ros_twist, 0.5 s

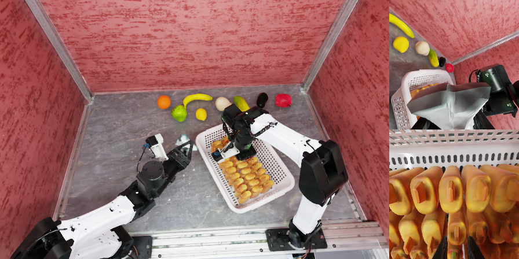R 290 -133 101, 1 1 -100, 94 35 1, 18. L 277 63 223, 82 -56 -8, -21 -43 88, 41. Camera -107 44 890, 56 -1 -83, -5 -100 -2

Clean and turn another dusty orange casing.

right_twist: {linear: {x: -0.034, y: -0.032, z: -0.004}, angular: {x: 0.00, y: -0.01, z: -0.01}}
right_gripper: {position: 0.019}
left_twist: {linear: {x: 0.000, y: 0.000, z: 0.000}, angular: {x: 0.00, y: 0.00, z: 0.00}}
left_gripper: {position: 0.030}
